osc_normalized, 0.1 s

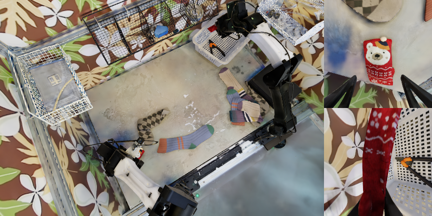R 640 -312 185, 69 -15 -71, -73 -10 -68, 26. L 259 444 65, 1 1 -100, -90 -43 -1, 95. Camera 207 288 856, 25 -14 -96, -50 -87 0

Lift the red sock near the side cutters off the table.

[-0.001, 0.001, -0.006, 0.002, 0.010, 0.003, 1.00, 0.000, 0.000, 0.000, 0.000, 0.000, 0.000, -0.99]
